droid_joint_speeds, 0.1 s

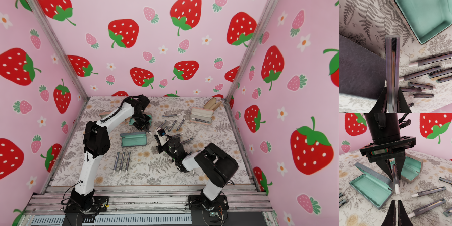R joints 41 95 26 58 0 -1, 321 -31 120, 75 63 -20, 64 -76 0, 5. L joints -30 133 124 -73 12 -75, 400 37 87, 1 -24 -97, 70 -69 17, 14. Camera -148 -78 893, 65 -3 -76, -2 -100 3

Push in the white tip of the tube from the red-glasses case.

[0.01, 0.00, 0.00, 0.00, 0.01, 0.00, 0.96, 0.00, -0.01, -0.05, 0.05, -0.01, -0.02, 1.00]
